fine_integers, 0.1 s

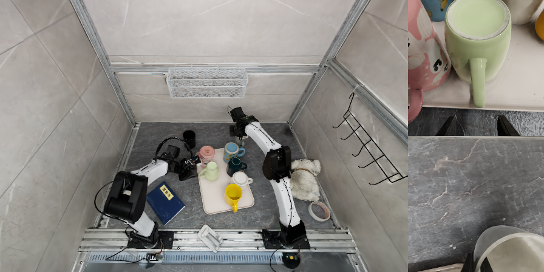R 558 -136 104, 49 -3 -87, -1 -100 3, 8. L 304 116 75, 15 -69 -70, -98 -22 0, 42. Camera -116 68 891, 64 0 -77, 0 -100 0
55816,-13576,10412,30084,42,7803,818,30430,11649,7466,19717,-15747,8182,4198

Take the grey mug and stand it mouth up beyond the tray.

56170,-13434,9855,30082,17,8157,0,30689,10498,6380,19693,-15730,8297,4232
